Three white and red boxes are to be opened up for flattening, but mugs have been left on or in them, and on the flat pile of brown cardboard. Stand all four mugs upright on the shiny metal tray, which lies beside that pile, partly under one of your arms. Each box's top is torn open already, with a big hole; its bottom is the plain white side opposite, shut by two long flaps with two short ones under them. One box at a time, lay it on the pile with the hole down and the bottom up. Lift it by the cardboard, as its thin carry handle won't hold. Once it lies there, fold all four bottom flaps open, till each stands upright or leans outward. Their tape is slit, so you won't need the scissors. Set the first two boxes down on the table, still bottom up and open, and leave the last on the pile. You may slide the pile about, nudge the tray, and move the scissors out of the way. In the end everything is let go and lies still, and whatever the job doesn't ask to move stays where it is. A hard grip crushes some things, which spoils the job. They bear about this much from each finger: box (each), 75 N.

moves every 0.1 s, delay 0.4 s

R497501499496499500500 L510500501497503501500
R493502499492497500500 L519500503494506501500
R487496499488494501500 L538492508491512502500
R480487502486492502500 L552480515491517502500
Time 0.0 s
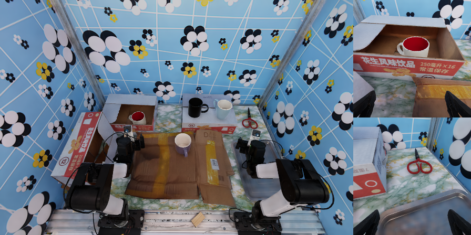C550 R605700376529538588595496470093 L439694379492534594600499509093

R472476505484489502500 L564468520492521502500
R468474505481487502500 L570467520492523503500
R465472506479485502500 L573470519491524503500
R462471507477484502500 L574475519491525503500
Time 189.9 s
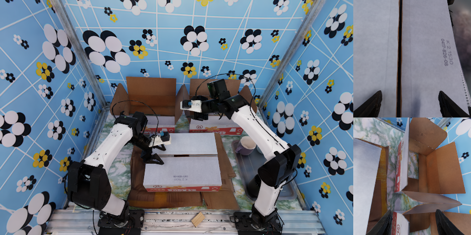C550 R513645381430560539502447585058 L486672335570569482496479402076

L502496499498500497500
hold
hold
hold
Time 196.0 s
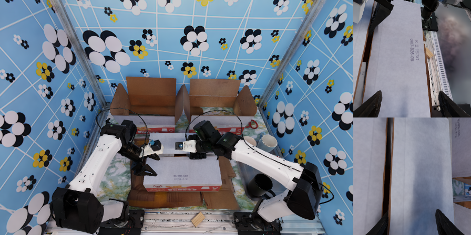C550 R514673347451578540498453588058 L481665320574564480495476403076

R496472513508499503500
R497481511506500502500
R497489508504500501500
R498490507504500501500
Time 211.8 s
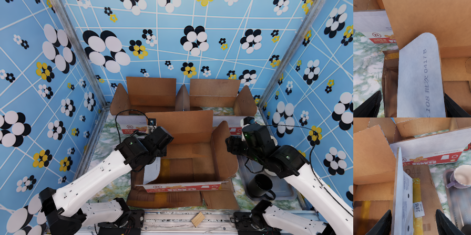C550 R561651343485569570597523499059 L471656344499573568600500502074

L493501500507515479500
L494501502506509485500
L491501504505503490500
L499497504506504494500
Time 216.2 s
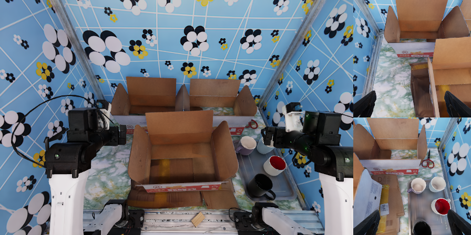C550 R593626338503565576600499497092 L440627341501564577600500499092

hold
hold
hold
hold
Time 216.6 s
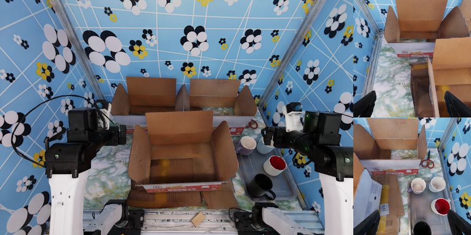C550 R593626338503565576600499497092 L440627341501564577600499499092

hold
hold
hold
hold
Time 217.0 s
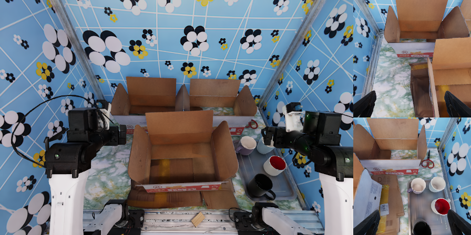C550 R593626338503565576600499497092 L440627341501564577600499499092

done
